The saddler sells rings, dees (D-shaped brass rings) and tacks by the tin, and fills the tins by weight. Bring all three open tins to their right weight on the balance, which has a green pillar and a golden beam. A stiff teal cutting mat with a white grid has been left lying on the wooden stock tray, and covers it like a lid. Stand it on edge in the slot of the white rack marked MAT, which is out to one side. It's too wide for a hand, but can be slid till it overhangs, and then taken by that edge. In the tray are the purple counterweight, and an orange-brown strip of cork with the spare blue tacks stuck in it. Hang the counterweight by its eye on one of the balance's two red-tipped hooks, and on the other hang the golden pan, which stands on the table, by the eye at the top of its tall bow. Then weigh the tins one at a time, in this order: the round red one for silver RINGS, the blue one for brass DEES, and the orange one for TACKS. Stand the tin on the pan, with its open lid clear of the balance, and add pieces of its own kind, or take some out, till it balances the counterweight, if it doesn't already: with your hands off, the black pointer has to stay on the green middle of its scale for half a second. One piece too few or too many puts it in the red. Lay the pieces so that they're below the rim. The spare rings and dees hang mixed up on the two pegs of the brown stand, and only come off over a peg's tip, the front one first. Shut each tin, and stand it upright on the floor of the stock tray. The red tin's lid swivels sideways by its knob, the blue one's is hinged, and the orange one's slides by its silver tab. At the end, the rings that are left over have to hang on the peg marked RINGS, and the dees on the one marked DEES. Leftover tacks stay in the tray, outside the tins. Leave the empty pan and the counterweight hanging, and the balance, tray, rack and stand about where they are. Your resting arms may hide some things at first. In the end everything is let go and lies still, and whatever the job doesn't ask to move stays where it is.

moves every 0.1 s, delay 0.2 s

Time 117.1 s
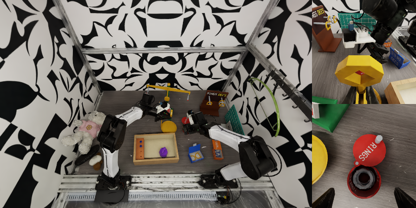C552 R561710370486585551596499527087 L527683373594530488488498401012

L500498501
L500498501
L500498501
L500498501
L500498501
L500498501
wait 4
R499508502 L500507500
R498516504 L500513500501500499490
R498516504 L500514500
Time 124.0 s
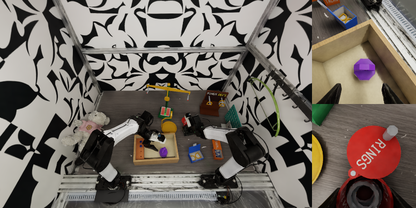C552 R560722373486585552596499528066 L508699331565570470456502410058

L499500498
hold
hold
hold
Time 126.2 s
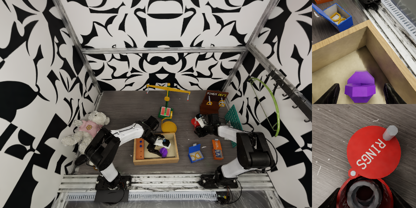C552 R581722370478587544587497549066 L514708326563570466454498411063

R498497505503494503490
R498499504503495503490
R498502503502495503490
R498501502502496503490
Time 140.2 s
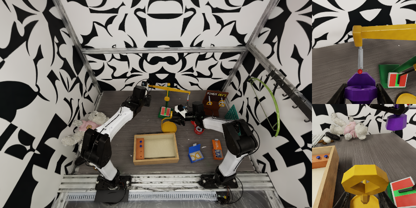C552 R525688375404526513513499599037 L486667405520554582597500476040

L501502498
L501504498
L501504498
L501504498
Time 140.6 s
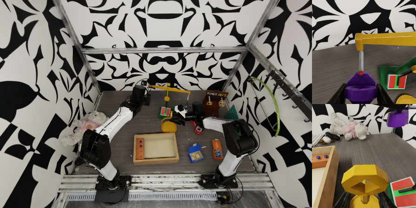C552 R525688375404526513513499599037 L486666405520553582597500477040

L500504499
L500504499
L500503499
L500503499
L500503499
L500503499
R500500500500500500470 L501504503
R500500500500500500470 L501505507
R500500500500500500485 L502505511
R500500500500500500495 L503505513
R500500500500500500495 L504505516
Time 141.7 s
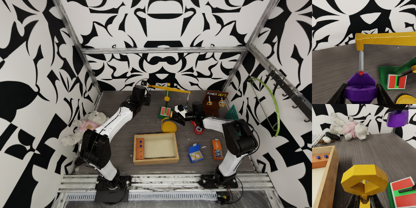C552 R525688375404526513513499599012 L486666405520553582597500477040

R500500500500500500495 L504504517
L504503518
L504503517
L504503515
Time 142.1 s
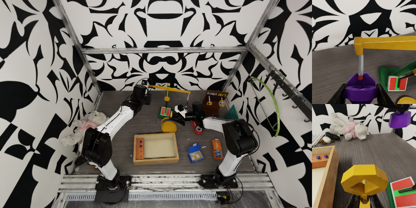C552 R525688375404526513513499599012 L486667407520554582597500477040

L503505511
L502505509
L502505508
L502505508
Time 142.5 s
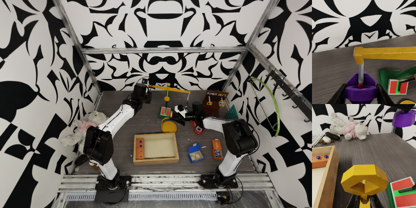C552 R525688375404526513513499599012 L487666409519553582597500477040

L503505508
L502505506
L502504503
L501503500
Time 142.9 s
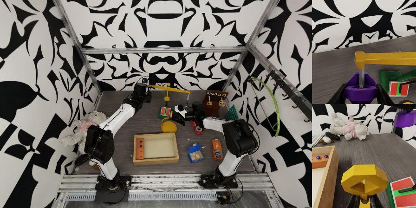C552 R525688375404526513513499599012 L487667411519553582597500478040

hold
hold
hold
hold
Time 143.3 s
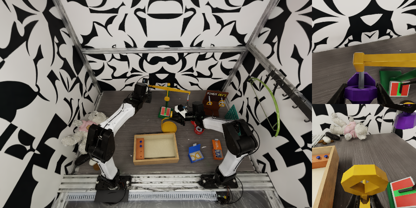C552 R525688375404526513513499599012 L487667411520554582597500477040

R500494500 L501500505501500499490
R500488500 L502500511
R500478500 L503499515
R500467500 L503499517
R500455500 L504499516
R499443501503500502490 L504499516
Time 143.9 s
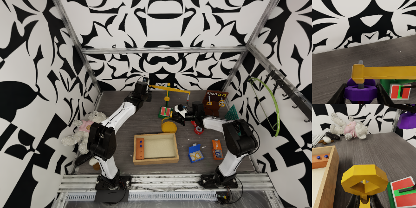C552 R525687375405528512513502599012 L488668415520554582597499477040

R502440504506508501490 L502505510
R505445505507516500490 L501512504
R508455505506522499490 L499517498
R509465506504525499490 L499520496
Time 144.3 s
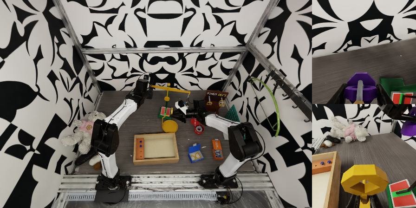C552 R526675376407529520521501598012 L489667419520553582597499477040

R511473509503528500490 L498521492
R513474512505529500490 L497515489
R515472513506530501490 L498506491
R516469514508531502490 L498500492
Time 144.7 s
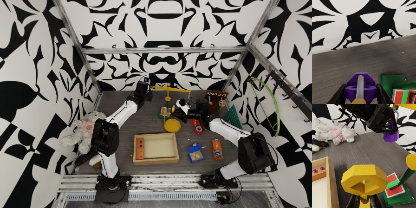C552 R528674375414535538541503591012 L489674418520555581597499477040

R517467514509531503490 L498500492
R519467513509532504490 L498500492
R520467514510532505490 L498500492
R521466514510533506490 L498500492
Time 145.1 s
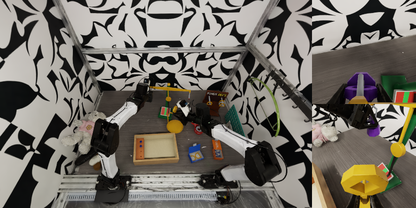C552 R531674375429539558564501577012 L489674418520553582597499477040

R521465514511533506490 L498500492
R522464513511533506490 L499500495
R524464512511533507490 L500500497
R525464512511534507490
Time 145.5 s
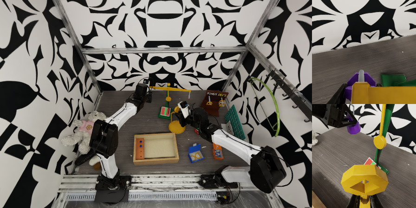C552 R535674376448541575581498558012 L488673416520553582597499477040

R526467511511534507490
R527468510511534507490
R528471509511534507490
R528473509510535507490
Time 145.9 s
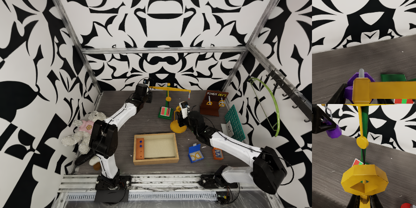C552 R539673377470538588594495534012 L488673416520553582597499477040

R526475509510535506490
R525474509511535507490
R525471509513535507490
R526471508513534507490
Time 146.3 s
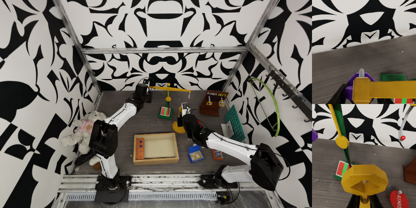C552 R544675377496536593599492507012 L488673416520553582597499477040

R523473511512526507490
R519475514511518507490
R515477515510512506490
R510477516510509506490
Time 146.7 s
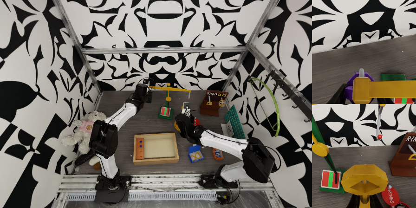C552 R548675379517532593599492485012 L488673416520553582597499477040

R508475517510507507490
R506472514510506507490
R505471513510505507490
R503471514510504507490
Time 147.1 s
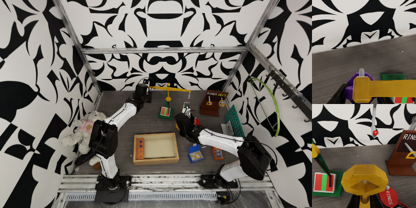C552 R550677382520532592598492481012 L488673416520553582597499477040

R503473516510504506490
R502474516509504506490
R501473513509503506490
R500471510509503507490
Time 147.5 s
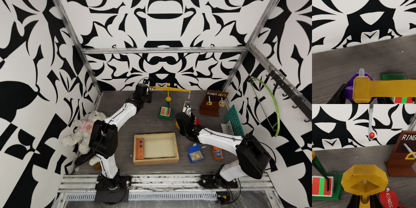C552 R551678383522532592598492480012 L488673416520553582597499477040

R500470509509502507490
R501471509509503506490
R501471509509503506490
R501474507508503506490
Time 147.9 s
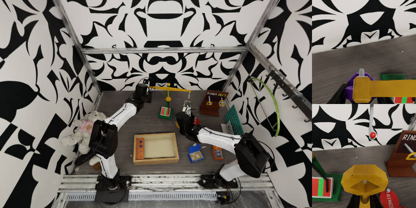C552 R551677384521531593598493480012 L488673416520553582597499477040

R502482504506502504490
R503490500503502502490
R504494499
R503496498
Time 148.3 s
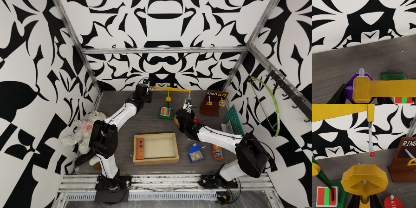C552 R550672387521526594598499478012 L488673416520553582597499477040

R502496499
R501497499
hold
hold
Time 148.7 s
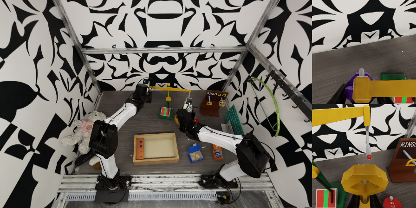C552 R551670386522525594597500477012 L488673416520553582597499477040

hold
hold
hold
hold
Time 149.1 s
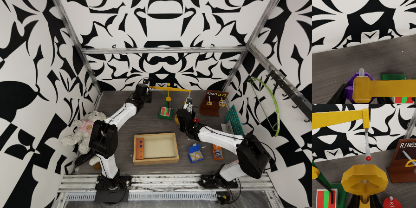C552 R551670386522526594597499477012 L488673416520553582597499477040

hold
hold
R502501504 L500501500500500500525
R505503509 L500501500501500500525
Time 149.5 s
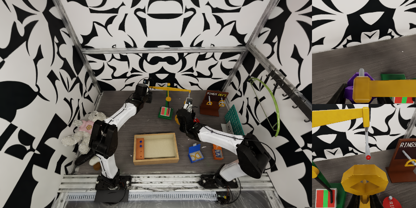C552 R551670386522526594597499477012 L488673416520553582597499477040

R506503514 L500502500500500500517
R504504517 L500510500
R499505519 L499510494496501502500
R497508520500497499490 L498503488495501502500
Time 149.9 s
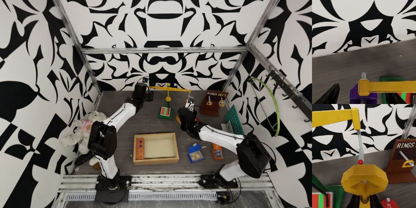C552 R555670389525526593597500474012 L488669416521549585597498477064

R495510520500497499490 L496497482495501502500
R495509517500497499490 L495493478496500501500
R495507515500497499490 L495493478496500501500
R494506512500497500490 L496501483495500502500
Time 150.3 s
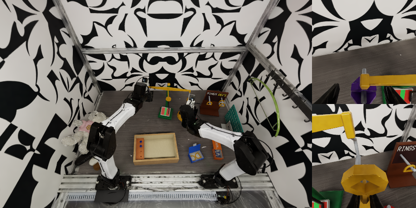C552 R556671394526525593596499474012 L487665414521549585597498477064

R494505509500497500490 L498509485494501502500
R493506507500497500490 L498514486494501502500
R494506506500497500490 L498512485494500502500
R494507506 L499508486495500502500
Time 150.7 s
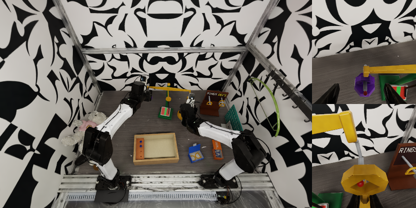C552 R557670395525525593597499474012 L485662410521549585597498477064

R494507505 L500506487495501502500
R495507504 L499507487495501501500
R496504502 L498509488495500501500
R498501501 L499511490495500502500
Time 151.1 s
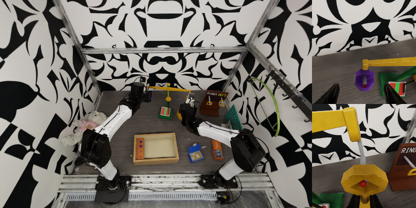C552 R556672396524525594597499476012 L485660408521549585597499477064

L500513492495500502500
L501514494495501502500
L501514494495501501500
L500514495495501501500
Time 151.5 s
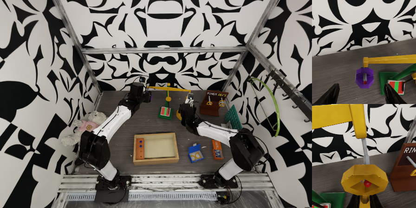C552 R555672397523525594597500477012 L485659407520549585597499477064

L500514495495501501500
L501511495496501501500
L501507497
L502504498
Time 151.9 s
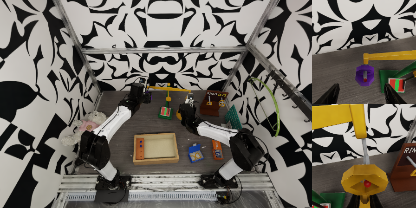C552 R555672397523525594597500477012 L484662406520551583597499477064

L502501499
hold
hold
hold
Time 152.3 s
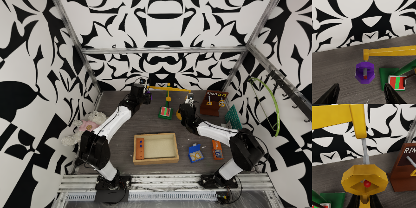C552 R555672397523525594597499477012 L484663405520553583597500477064

R501501504
R502501508
R502500511
R502498511
R500496510
R500496510
R497499507
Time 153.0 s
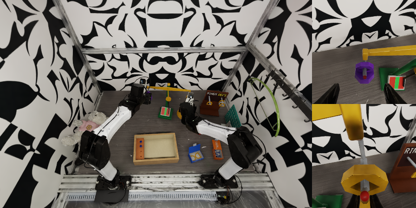C552 R557673400524526593597499475012 L485663405520553583597499477064

R496502504
R494504501
R494503500
R494503497
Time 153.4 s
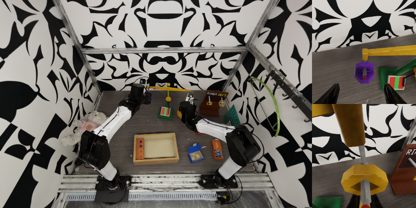C552 R557674402524526593597498475012 L485663405520553583597499477064

R494503495
R496503495
R497504495
R497505495
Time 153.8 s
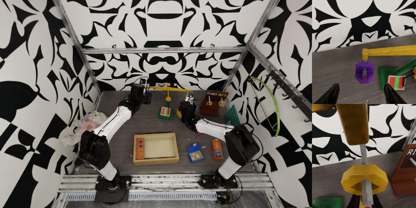C552 R556674402524525594597499475012 L485663405520553583597499477064

R497505494
R497505494
R498504495
R500502497
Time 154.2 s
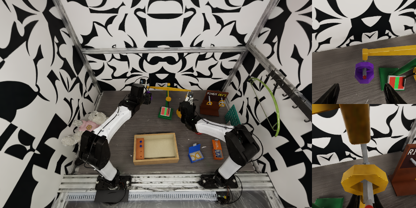C552 R556674401523525594597499476012 L485663405520553583597499477064

R501501498
R502500499
R501500499
hold
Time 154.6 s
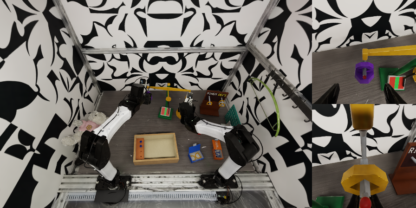C552 R555675401523525594597499476012 L485663405520553583597499477064

R501500499499500500539
R501500499499500500539
R501501499499500500528
hold
hold
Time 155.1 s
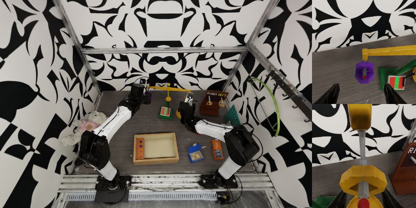C552 R556675401524525594597500476049 L485663405520553583597499477064

hold
hold
hold
R498498494
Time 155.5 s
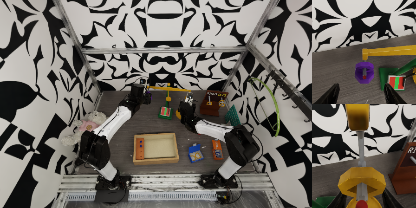C552 R556675401524525594597500476049 L485663405520553583597499477064

R497496487
R495492478
R494492472
R504503470497497499508
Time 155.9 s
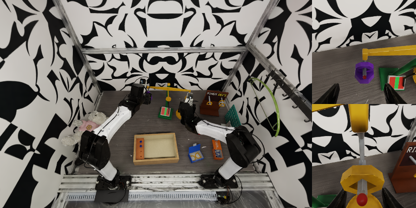C552 R554672396522525594597500477049 L485663405520553583597499477064

R514516469494495499508
R524527471491493498518
R523531475490492499515
R524532479490491500508
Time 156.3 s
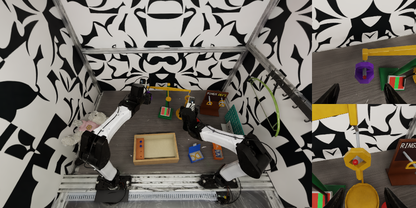C552 R558675385518529594598499482067 L485663405520553583597499477064

R522533479490490500515
R520533479489490500515
R519532479489489500508
R510524486492491500500
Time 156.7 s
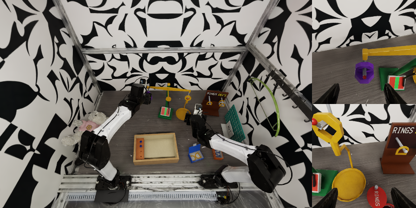C552 R567683378513537592599499486085 L485663405520553583597499477064

R511527485492491499500
R512529483491490499500
R519534479490490499500
R512525485492491499500
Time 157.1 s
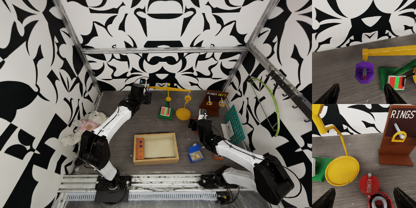C552 R575691372507545589600499493085 L485663405520552583597499477064

R508526486492490499500
R506527487491489500500
R510530485491490500500
R507526487492490500500
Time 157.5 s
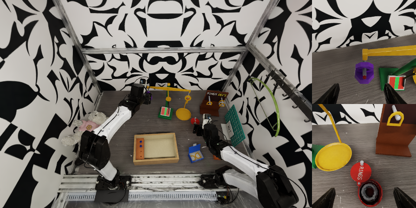C552 R580698367503550586600499497085 L485663405520552583597499477064

R502520490494491500500
R497517497496492499500
R495515502497494499500
R495514505499495499500
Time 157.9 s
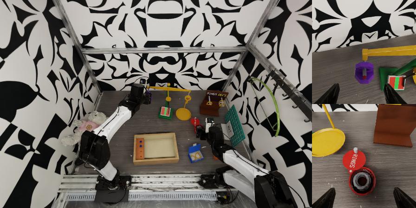C552 R583704364499556583600499502085 L485663405520552583597499477064

R497511506500497500500
R498508507502498500500
R498506508502498500500
R498506508502498500500
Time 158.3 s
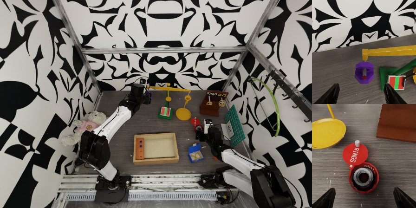C552 R582709364498558581600499504085 L485663405520552583597499477064

R498504507502498500500
R499502506502498500500
R499501505502498500500
R499501504
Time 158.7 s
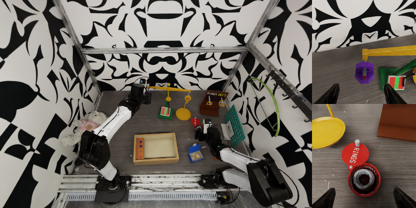C552 R582710365497558581600499504085 L485663405520552583597499477064

R499502502
R499503502
R499503501
R499502501
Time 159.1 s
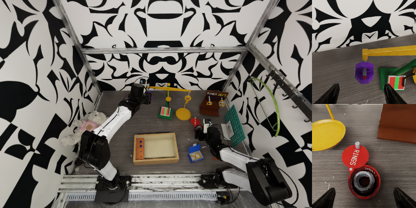C552 R582710366497557582600499504085 L485663405520552583597499477064

hold
hold
hold
hold
